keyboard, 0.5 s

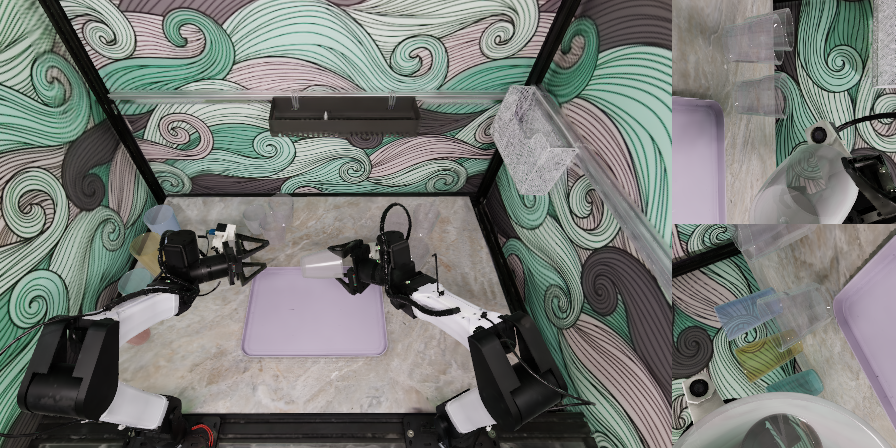R -5 704 473, -78 39 48, 17 88 -45, 75. L -184 686 482, 88 20 43, 22 -98 -1, 96. Camera 877, 0 76 65, 100 1 0

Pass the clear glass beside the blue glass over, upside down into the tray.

R> a7 r3 w5 k1 e1 j2 x15 L> d54 r1 w3 i1 e3 l6
